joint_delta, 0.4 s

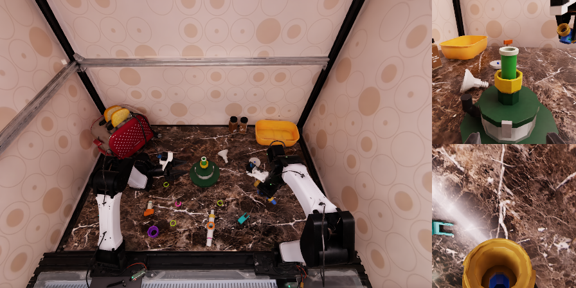R joints 10 79 61 -64 -7 -43, 249 -261 117, 11 15 -98, 74 -68 -2, 31. L joints -8 129 51 75 75 2, 387 89 90, 13 -99 0, -99 -13 1, 50. Camera -131 -52 878, 64 -1 -77, -1 -100 1

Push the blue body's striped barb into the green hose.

R558476534598438604490 L500500500500500500499
